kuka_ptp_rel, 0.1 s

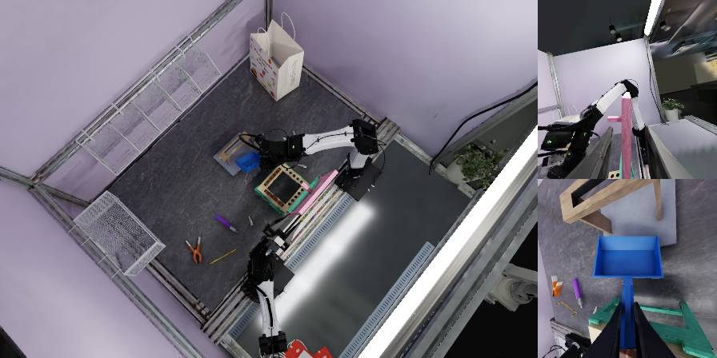R joints 43 94 67 -33 -1 55, 298 -26 116, 36 35 -86, -14 -90 -42, 14. L joints -38 15 10 46 48 -20, 42 105 349, -8 -90 42, -98 -1 -20, 38. Camera -11 290 1498, 18 -20 -96, -74 -67 0

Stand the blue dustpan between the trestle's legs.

R: PTP_REL {A1 -0.02, A2 0.01, A3 -0.04, A4 0.03, A5 -0.04, A6 0.10}
R: GRIP(0.0)
L: GRIP(38.9)
